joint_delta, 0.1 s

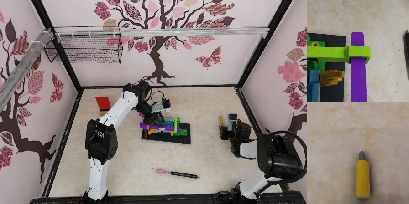R joints -13 97 25 41 -9 -6, 384 -362 39, 86 -2 -51, -3 -100 0, 51. L joints -25 120 113 -78 47 67, 328 14 185, -25 -69 -68, -97 15 20, 25. Camera -126 64 894, 64 -1 -77, -3 -100 0

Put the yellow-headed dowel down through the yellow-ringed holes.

R493494501503500499501 L500500500500500500501
